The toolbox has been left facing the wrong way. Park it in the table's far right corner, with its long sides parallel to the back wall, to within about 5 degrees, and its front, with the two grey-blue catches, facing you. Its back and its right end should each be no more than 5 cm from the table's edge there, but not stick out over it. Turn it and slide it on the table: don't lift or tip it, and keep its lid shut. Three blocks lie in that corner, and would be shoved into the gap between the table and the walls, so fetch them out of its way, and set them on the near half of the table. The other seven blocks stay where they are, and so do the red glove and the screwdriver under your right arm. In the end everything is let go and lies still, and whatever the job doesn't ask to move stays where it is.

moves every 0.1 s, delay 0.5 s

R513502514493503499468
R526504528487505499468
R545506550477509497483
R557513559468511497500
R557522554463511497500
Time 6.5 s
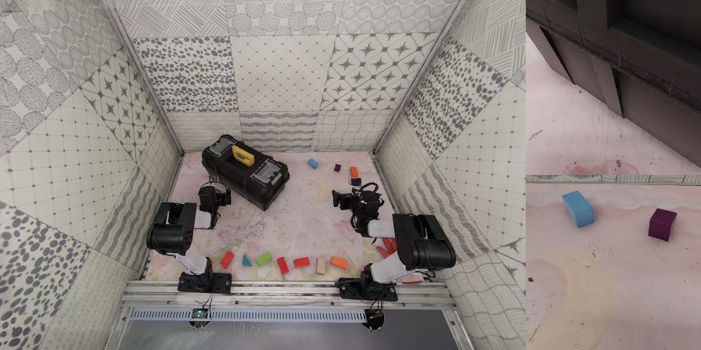C552 R588700383487539591599505511093 L441706392497547588600505501094

R553531542460510497500
R539536519463508498500
R528534505468506499500
R514529490477504500500
R507520486485502500500
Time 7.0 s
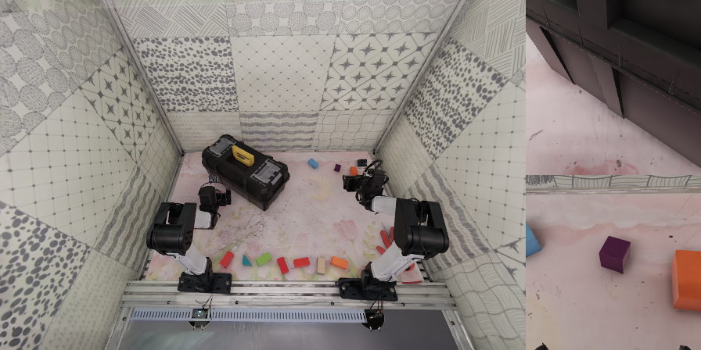C552 R603695404497552585600504501062 L441706392497547588600505501094

R504514486490501500500
R504508492494501500500
R504505496496501499500
R505503498
R504502499
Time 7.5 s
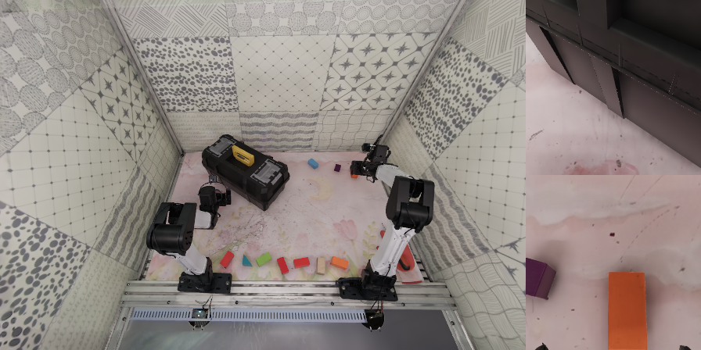C552 R616702417505576565600501491062 L441706392497547588600505501094

R503501500
hold
hold
hold
hold
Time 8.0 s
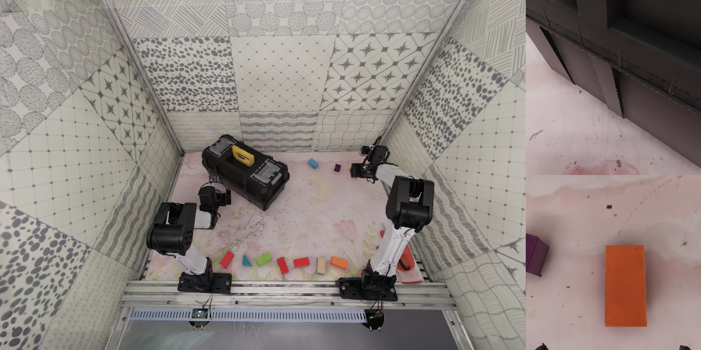C552 R616704414505580560600501491062 L441706392497547588600505501094

R502506508
R503513515
R505522523
R505528526
R504525526
R503520524503500500500
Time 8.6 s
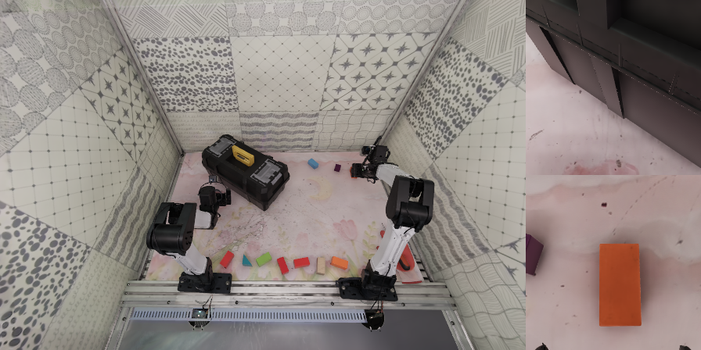C552 R617704414506580559600500490062 L441706392497547588600505501094

R502512519504500500500
R501506517504500500500
R500501512504500500460
R499497509504500500460
R499497505503500500474
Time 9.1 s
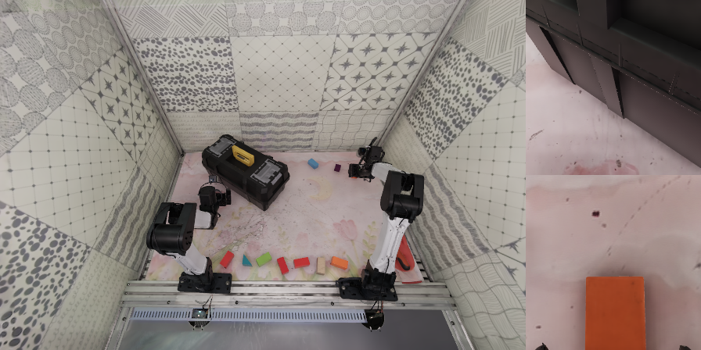C552 R618715422505582557600500490062 L441706392497547588600505501094

R498497505502500500489
R498497504502500500490
R498497504502500500490
R498497504
R498498504
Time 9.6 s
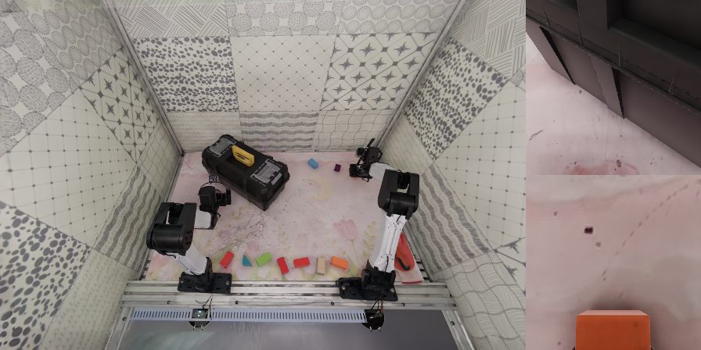C552 R619719426506581558600500490029 L441706392497547588600505501094

R499498503
R499499502
hold
hold
hold
hold
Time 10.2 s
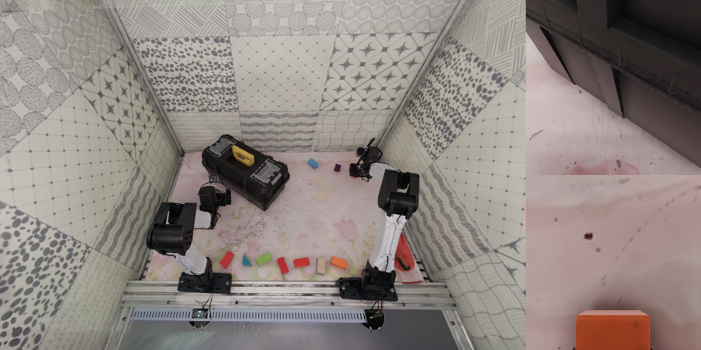C552 R619718426506581559600500490029 L441706392497547588600505501094

R500472498
R500444496
R499427479
R497416461501499500490
R495436434
R496467414500498500490
R497500402497497501490
R498511406498496501490
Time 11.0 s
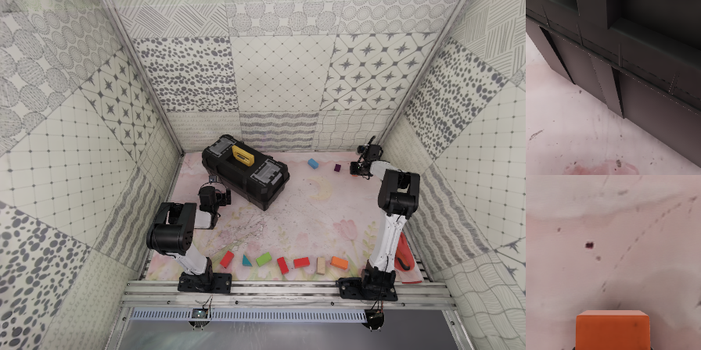C552 R620714427506581558600500490029 L441706392497547588600505501094

R496507413501495500490
R494498417505494499490
R494502426506494499490
R494512431506493499490
R494531456504494499490
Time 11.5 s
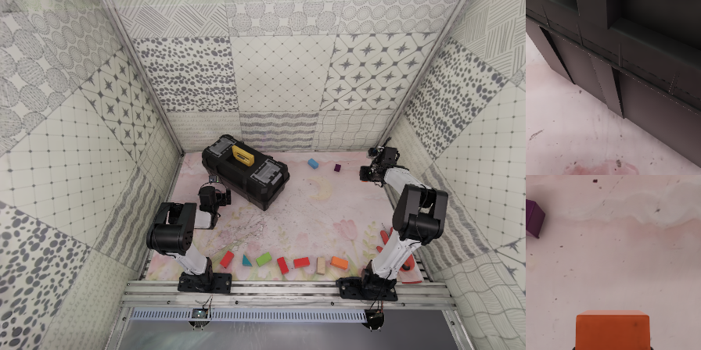C552 R618698399506582557599500489029 L441706392497547588600505501094

R493544477502494500490
R494538496503494500490
R496528503504495499490
R497514504506496499490
R498507504506497499490
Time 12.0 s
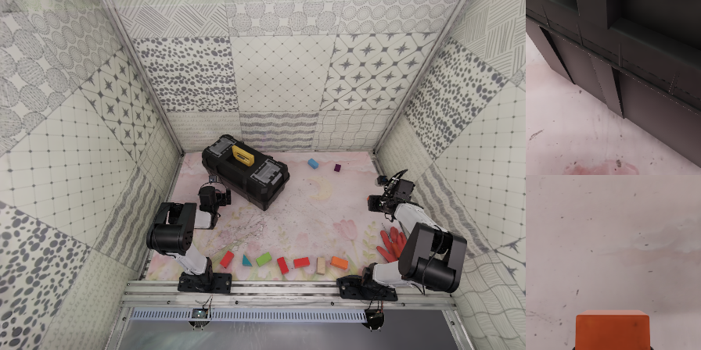C552 R618703366506581558599500489029 L441706392497547588600505501094

R496504501504497499526
R495503498502497500526
R494503495501497501518
R494505493499497501500
R493506492499497502500
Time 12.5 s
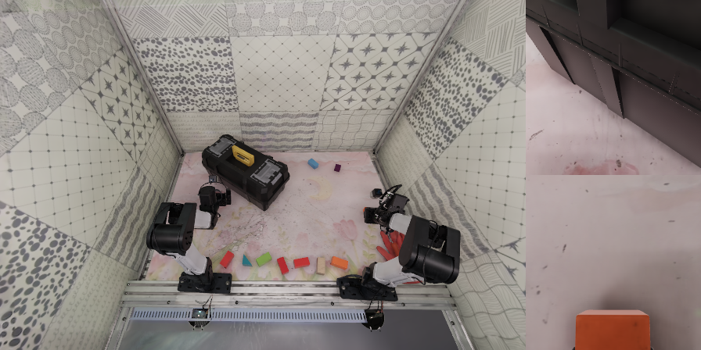C552 R617717362505581558600500492029 L441706392497547588600505501094

R493506491499497502500
R493505492499497502500
R496502495
R499499499
R500498499
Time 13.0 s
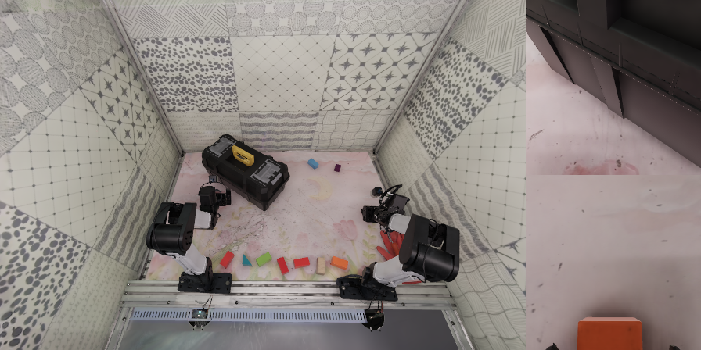C552 R618716364506579561600499492053 L441706392497547588600505501094

R500498499
hold
hold
hold
hold
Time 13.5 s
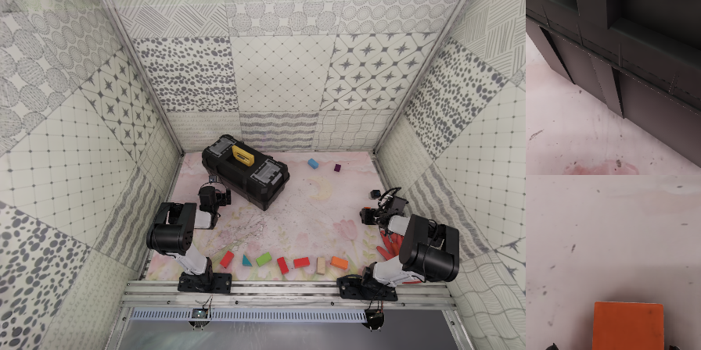C552 R616718362502580560600500495053 L441706392497547588600505501094

hold
hold
hold
hold
R501485500
R501470501
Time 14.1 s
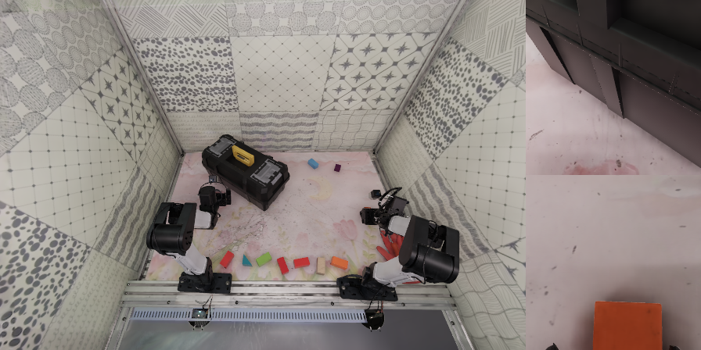C552 R616718362502579561600500496053 L441706392497547588600505501094

R496454517500503499508
R491446535500505499508
R482465554498510500505
R475488564496514501500
R476509568495518502500
R479513571496521501500
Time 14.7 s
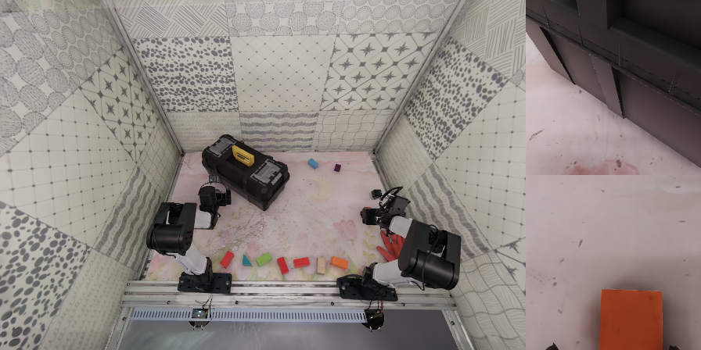C552 R616713362503580560600500495055 L441706392497547588600505501094

R483504576499522500500
R483497581502522499500
R483498575502521498500
R483503566500520498500
R488507547498517498500
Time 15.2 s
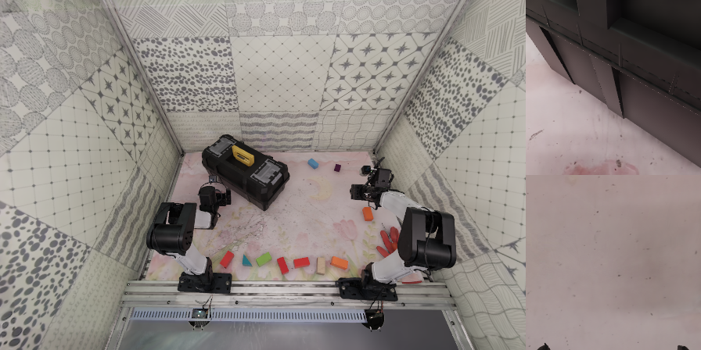C552 R605703386505580559600501491061 L441706392497547588600505501094

R493508533498514498500
R499508514497510498500
R502507506498508498500
R502507502498505498500
R501506503499504498500
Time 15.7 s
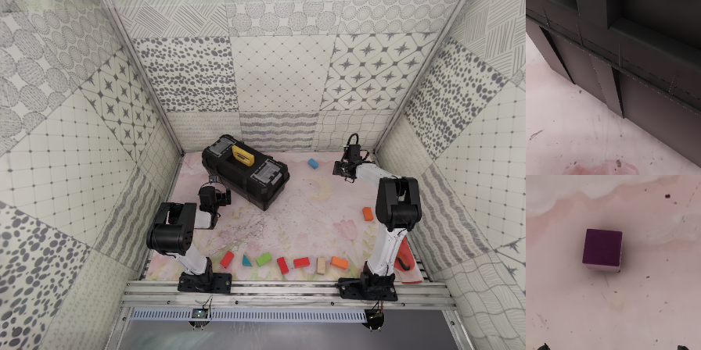C552 R596703417516579559596502472061 L441706392497547588600505501094

R500505504500503498500
R500504505500503497500
R499504504500502498500
R498502503
hold
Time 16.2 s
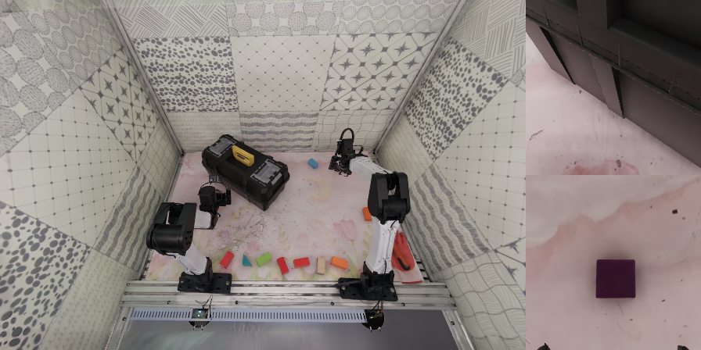C552 R595703422520581556594501465061 L441706392497547588600505501094

hold
hold
hold
hold
hold
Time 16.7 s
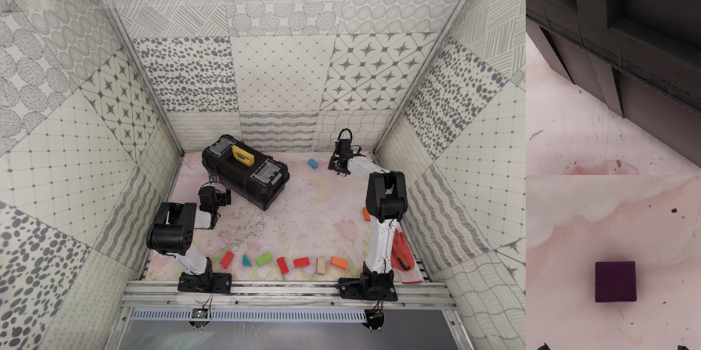C552 R595705423523580555593499463061 L441706392497547588600505501094

R503507507
R506513514500499500500
R509523522
R510529525500497500500
R512527525
R513522523
R510513519502498501500
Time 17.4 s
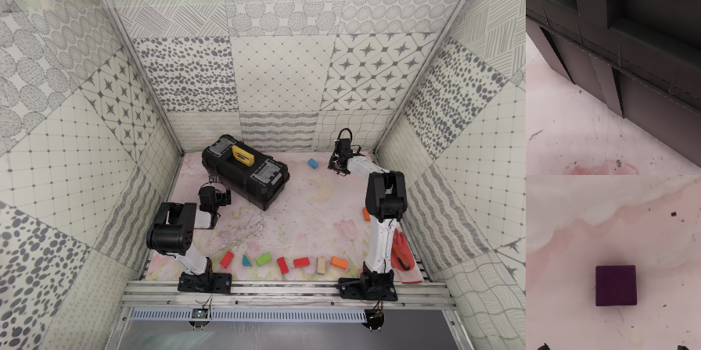C552 R595705424523580555593499462061 L441706392497547588600505501094

R507507516503498501500
R504503510503498501460
R503500507502498501460
R504499504502498501474
R503500504501498501490
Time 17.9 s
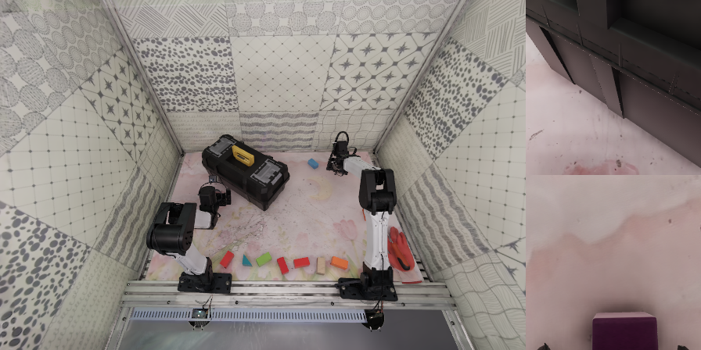C552 R597717432523581553593498462061 L441706392497547588600505501094

R504500503501498501490
R504500503501498501490
R503500503
R502500502
hold
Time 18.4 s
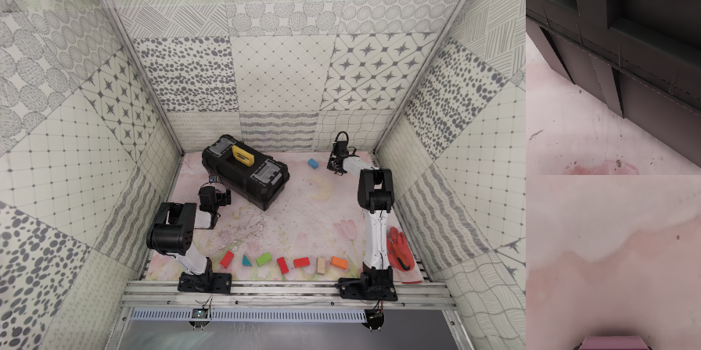C552 R598719434523581554593499463028 L441706392497547588600505501094

hold
hold
hold
hold
R499472498
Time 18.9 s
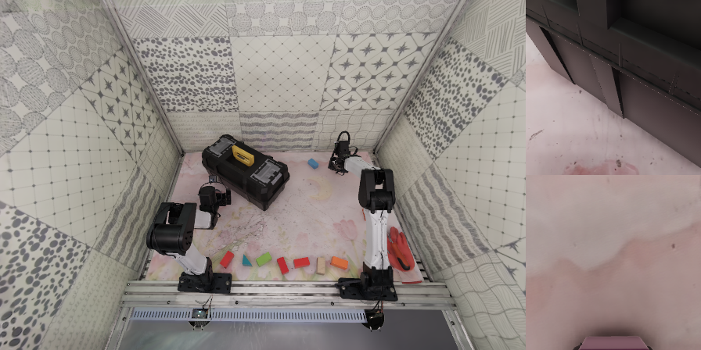C552 R599718435522580555593500464028 L441706392497547588600505501094

R498442496
R500424480
R502412464502499499490
R506431436
R509459419501497500490
R513488409500497500490
R515500413501497500490
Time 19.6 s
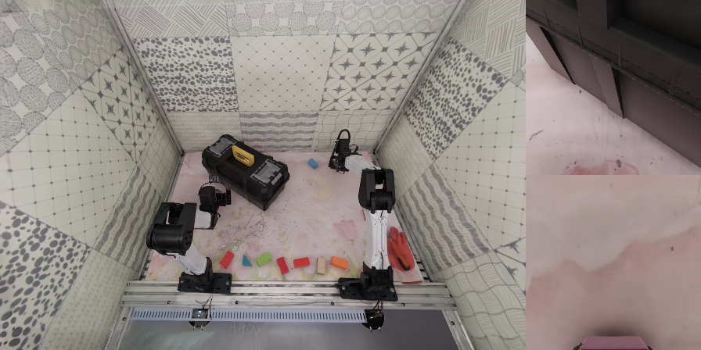C552 R599714435521581554593499464028 L441706392497547588600505501094

R514498418504496500490
R512490423507496500490
R512486425509495500490
R512488426508495500490
R510493427506495500490
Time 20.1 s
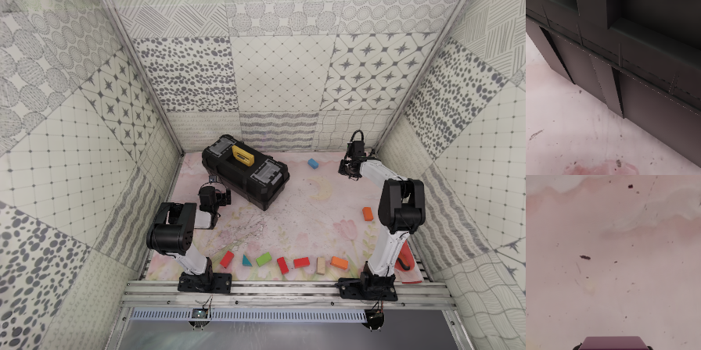C552 R602699406520583552594498467028 L441706392497547588600505501094

R508497429504494500490
R505507433502494500490
R504517434500494500490
R499536454498494500490
R495548473498494501490
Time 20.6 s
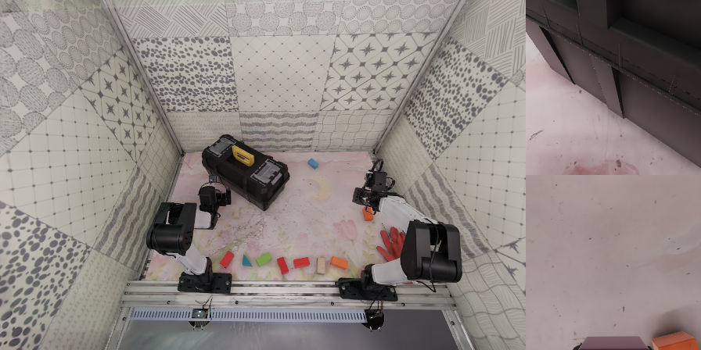C552 R608700371519582555595499469028 L441706392497547588600505501094

R492544491499494501490
R495531501502496500490
R499511508506498499490
R501501511508499498490
R500498508507499499526
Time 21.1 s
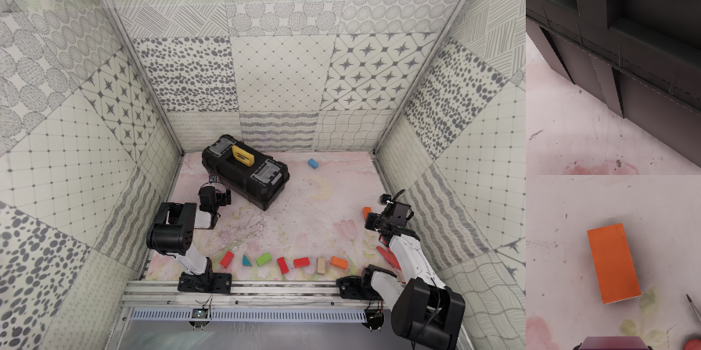C552 R613705347519579558595499470028 L441706392497547588600505501094

R499499503504499499526
R498500501503499500518
R497501499
R497502498
R497502497
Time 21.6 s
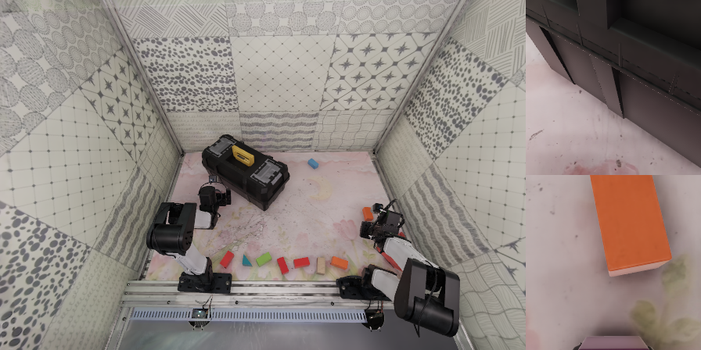C552 R611718345516582556596499473032 L441706392497547588600505501094

R497501497
R498499499
hold
hold
hold
